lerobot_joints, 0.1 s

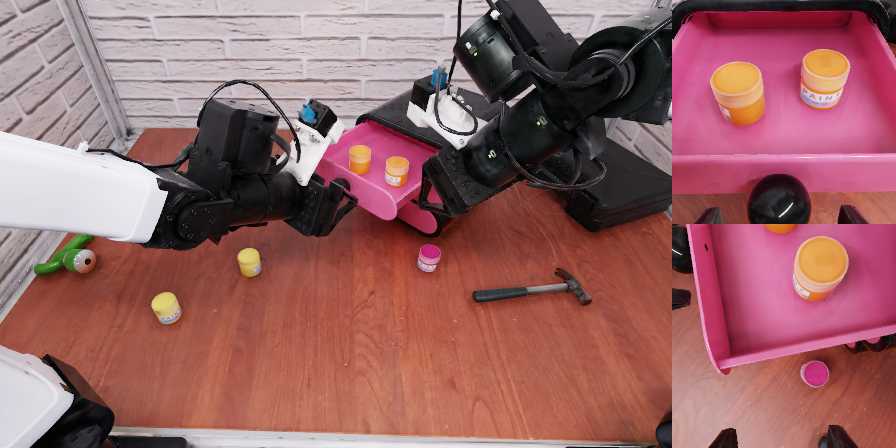R joints 41 76 65 -45 3 3, 265 -86 191, 44 32 -84, 60 -80 1, 44. L joints -36 77 36 14 5 3, 311 51 154, 65 -60 -46, -68 -74 -1, 58. Camera -128 33 502, 73 2 -68, 2 -100 -1
{"right_j1.pos": 41.0, "right_j2.pos": 75.7, "right_j3.pos": 64.8, "right_j4.pos": -45.1, "right_j5.pos": 3.0, "right_j6.pos": 3.3, "right_grip.pos": 49, "left_j1.pos": -36.4, "left_j2.pos": 77.3, "left_j3.pos": 35.8, "left_j4.pos": 14.2, "left_j5.pos": 4.9, "left_j6.pos": 3.4, "left_grip.pos": 65}

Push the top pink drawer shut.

{"right_j1.pos": 41.3, "right_j2.pos": 74.1, "right_j3.pos": 60.3, "right_j4.pos": -40.7, "right_j5.pos": 3.7, "right_j6.pos": 4.5, "right_grip.pos": 50, "left_j1.pos": -36.6, "left_j2.pos": 79.5, "left_j3.pos": 37.8, "left_j4.pos": 14.5, "left_j5.pos": 4.6, "left_j6.pos": 3.4, "left_grip.pos": 66}
